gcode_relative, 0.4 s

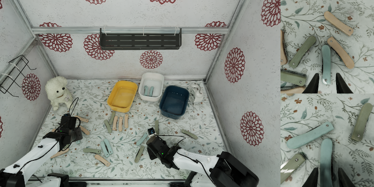R 212 -132 29, 56 21 -80, 38 -92 2, 37. L 266 308 69, 51 17 -84, 31 -95 -1, 28. Camera -130 -62 893, 64 0 -77, 0 -100 0

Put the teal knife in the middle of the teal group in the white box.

T1 G91 G1 X2.6 Y2.9 Z-11.6 A0.3 B0.1 C0.2 S37.7
T2 G91 G1 X0.0 Y0.0 Z0.0 A0.0 B0.0 C0.0 S27.0
